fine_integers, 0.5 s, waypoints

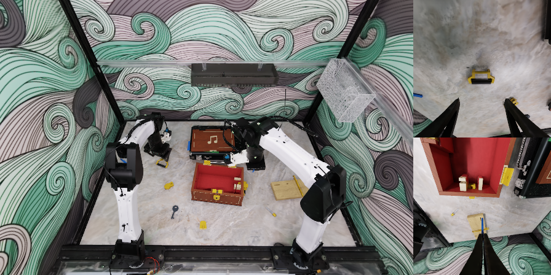R 290 -146 192, 10 -17 -98, 99 -2 11, 3. L 420 275 75, -1 0 -100, -38 -93 0, 74. Camera -139 40 871, 65 1 -76, 0 -100 0
29046,-14615,19209,21206,20498,-651,296,42015,27512,7478,30818,-6008,-115,7412

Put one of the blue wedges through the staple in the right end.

28368,-8380,16824,22344,19698,-869,0,42004,27492,7500,30812,-6010,-114,7446
